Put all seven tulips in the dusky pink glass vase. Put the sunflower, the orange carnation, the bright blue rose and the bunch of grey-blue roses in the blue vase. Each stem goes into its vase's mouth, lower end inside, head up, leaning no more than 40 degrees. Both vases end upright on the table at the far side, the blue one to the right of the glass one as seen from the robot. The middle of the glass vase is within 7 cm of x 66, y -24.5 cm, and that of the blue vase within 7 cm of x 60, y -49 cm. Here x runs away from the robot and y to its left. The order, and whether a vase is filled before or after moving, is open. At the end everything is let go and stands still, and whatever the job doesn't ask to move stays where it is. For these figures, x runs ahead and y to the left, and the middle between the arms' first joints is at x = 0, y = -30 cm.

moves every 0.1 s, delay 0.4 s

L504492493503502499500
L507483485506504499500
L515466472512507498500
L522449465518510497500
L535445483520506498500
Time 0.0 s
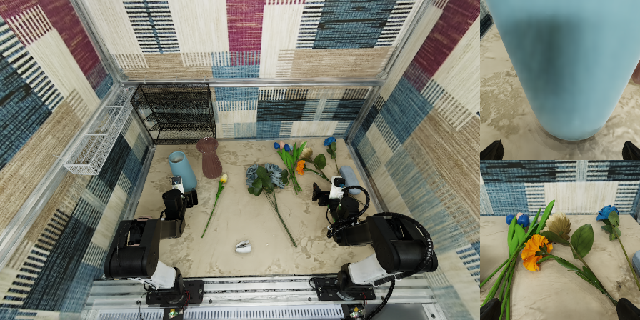C552 R592694365497518598600503502091 L432707367485546587599505514091

L546450504519502499500
L550467529514495500500
L540468545515485500500
L532460555519479500500
L529454556522477499500
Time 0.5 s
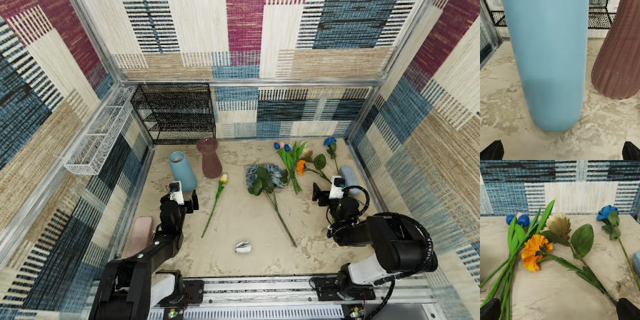C552 R592694365497518598600503502091 L441692358495530595600501505091

L520456545520479497500
L513462534517481497500
L501473517512486497500
L496482507508490498500
L493489501505493499500
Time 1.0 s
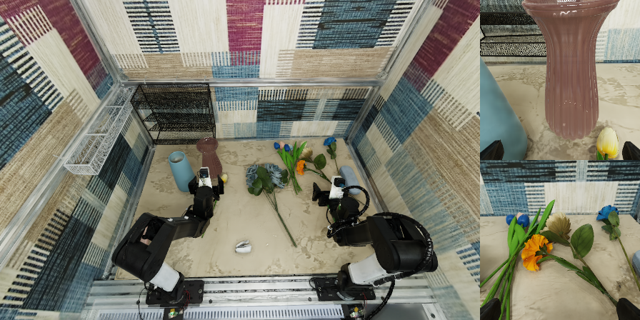C552 R592694365497518598600503502091 L466685378486517598599505513091

L495490501504496499500
L498492501504497499500
L499492501503498499500
L500494501503498499500
L501495501
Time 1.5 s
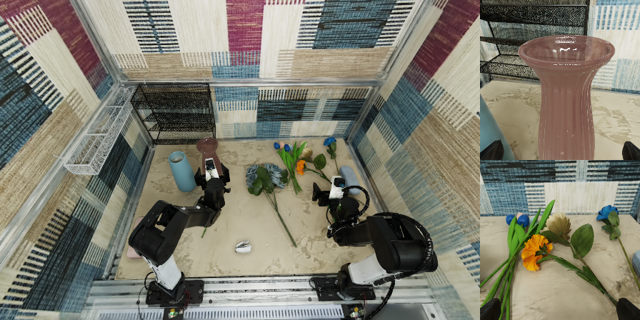C552 R592694365497518598600503502091 L466680382476510597597502524091

L501497501
hold
hold
hold
hold
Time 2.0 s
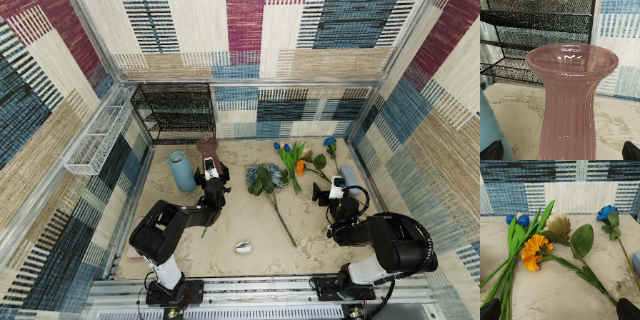C552 R592694365497518598600503502091 L466678383474507596596499526091

L500501510
L500500519
L498500532499501501500
L493501540
L488504542497502502500
L488507540496503502500
L491509533496503502500
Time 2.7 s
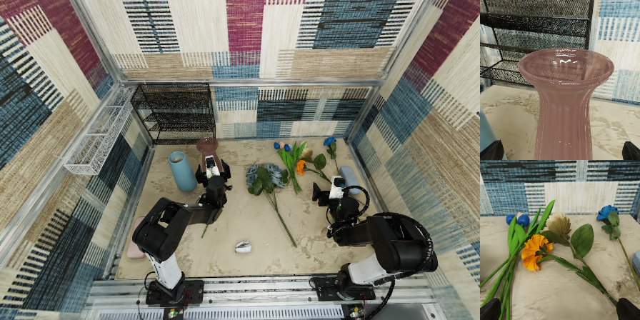C552 R592694365497518598600503502091 L467677386474506596596499527091

L494508527496503501500
L498508516496503501500
L499507508496503501500
L498507503497502501500
L498507502497502501500
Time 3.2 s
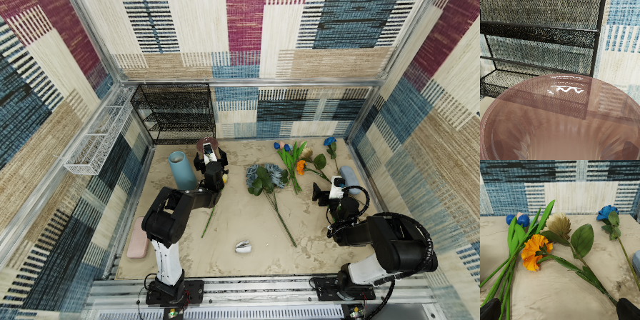C552 R592694365497518598600503502091 L463676402472504596596498528091

L497506502497501501500
L497506502497501501500
L497505502
L498503501
hold
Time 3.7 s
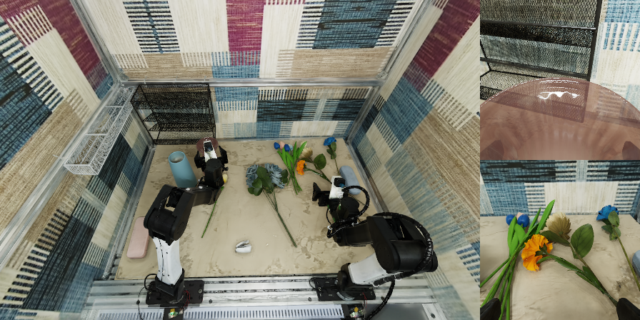C552 R592694365497518598600503502091 L463676404474505596597499526091

hold
hold
hold
hold
L500499500501500500460
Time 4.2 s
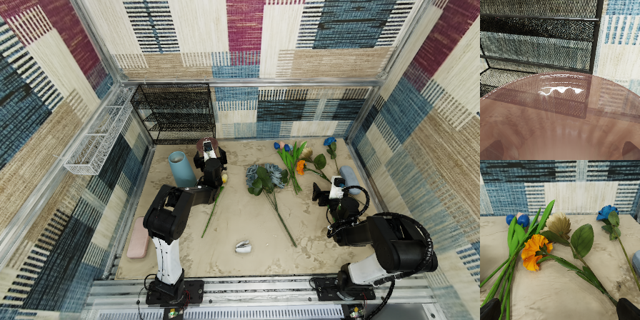C552 R592694365497518598600503502091 L462678405475508596597500525091

L500499500501500500460
L500499500501500500460
L500499500501500500460
L500499500501500500460
L500499500501500500460
L500491500
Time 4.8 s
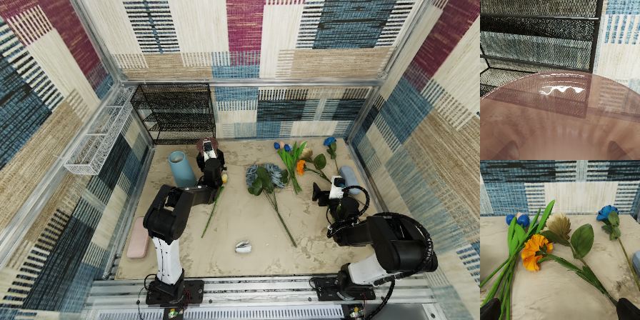C552 R592694365497518598600503502091 L462678405475508596597501525068

L500483500
L500466500
L500449499
L513439505501506499490
L526430512505511498490
L546433523509518496490
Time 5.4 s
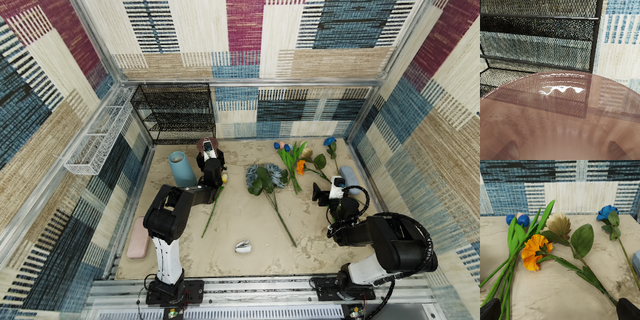C552 R592694365497518598600503502091 L462678405475508596597501525068

L560438530513524494490
L570448534513528493490
L577463536511531494490
L579470534509532495490
L579465533510532494490
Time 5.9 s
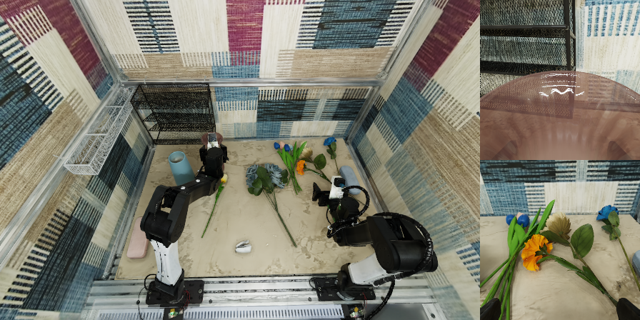C552 R592694365497518598600503502091 L471671412486517598599506513068

L573462529513530493490
L568461526514528492490
L549475514513520493490
L533488504511513494490
L520492496510507495490
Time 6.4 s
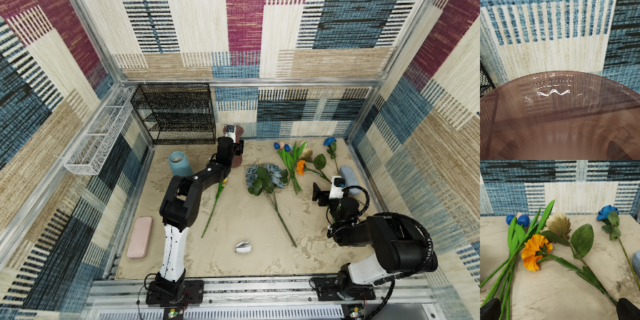C552 R592694365497518598600503502091 L495678426519521596598503480068

L515495495508505496490
L513497495506504496490
L511499494504503497490
L511499494503503498490
L510499494502502498490
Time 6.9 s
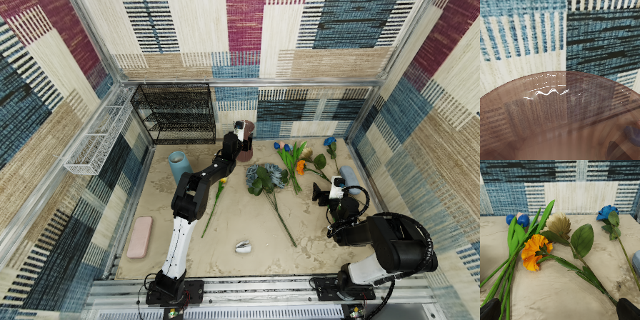C552 R592694365497518598600503502091 L507678432536513592593501464068

L510499494502502498490
L510499494501502498490
L510499494501502498490
L510499494501502498490
L509499494
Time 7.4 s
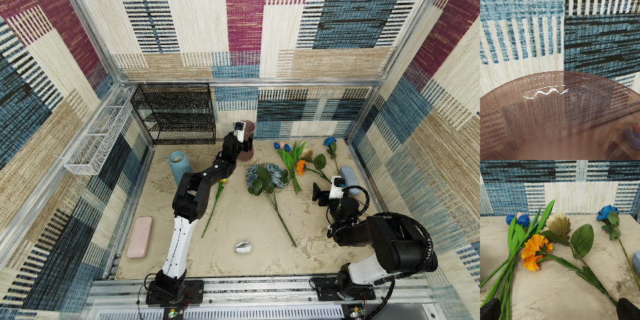C552 R592694365497518598600503502091 L507678432537509592593500463068

L508499495
L506499497
L502498499
L500499500
L498499501
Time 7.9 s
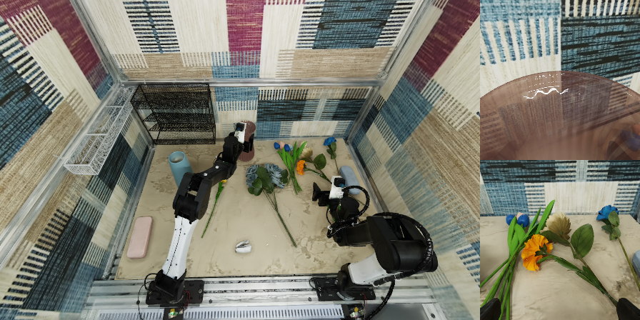C552 R592694365497518598600503502091 L509678431538508592592500462068

L498499501
L498499501
L498499500
L498499501
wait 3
L499497500500500500519
L500495499500500500519
L500492499500500500518
L498489499
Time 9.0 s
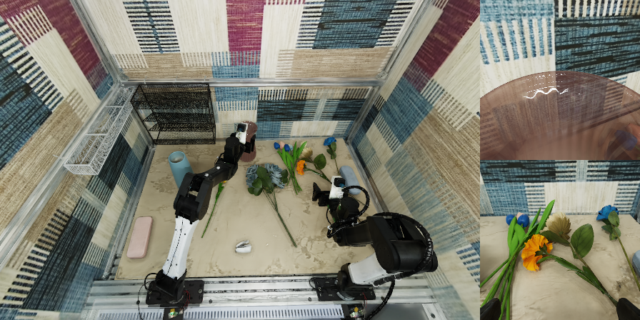C552 R592694365497518598600503502091 L510678431539508592592500461068

L492489489
L487487479
L480484462502499502500
L476472452505499501500
L472466445502498501500
